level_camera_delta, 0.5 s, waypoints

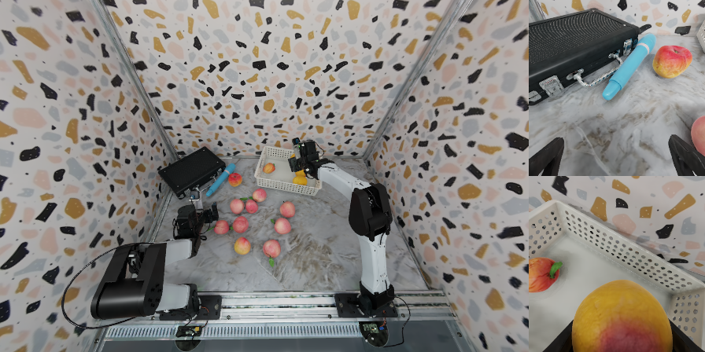R 180 649 651, -9 62 78, 94 -21 27, 69. L -255 709 420, -3 42 91, 100 -5 6, 94. Camera 790, 1 77 64, 100 -2 0

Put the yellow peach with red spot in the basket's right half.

R512558570503505496478 L500500500
